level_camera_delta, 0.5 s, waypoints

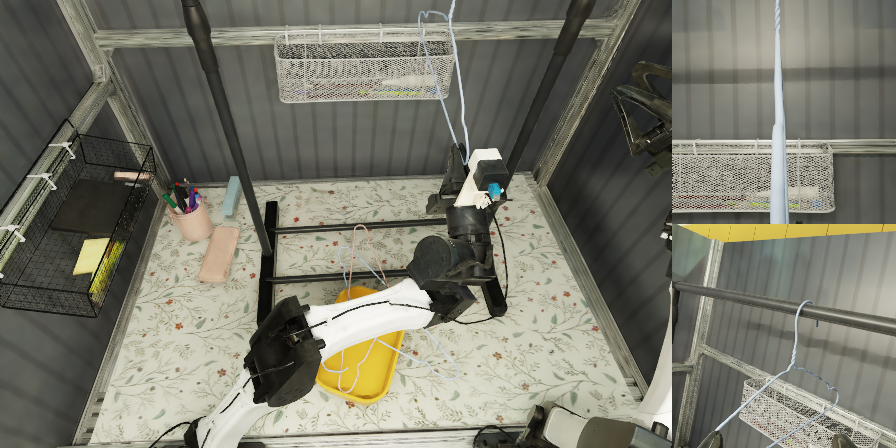R 324 247 398, -67 -35 66, 73 -16 66, 45. L 175 400 468, -4 -43 90, 100 2 5, 4. Camera 871, -2 77 64, 100 3 0

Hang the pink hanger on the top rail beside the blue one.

R500500500500500500501 L498501500499499500543
